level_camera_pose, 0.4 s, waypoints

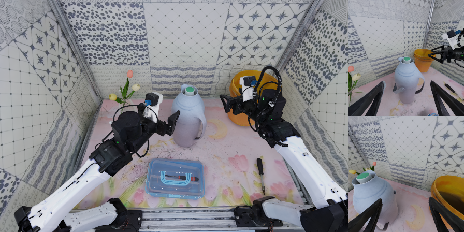R 244 499 527, -40 19 90, 91 1 41, 86. L -25 462 410, 53 8 84, 84 1 -54, 86. Camera 885, 0 77 63, 100 0 0
R561625382460519590591501541086 L494615353553508584584501446086

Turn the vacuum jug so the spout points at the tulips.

R528620384438513577578500563087 L494615353554508584584501446087
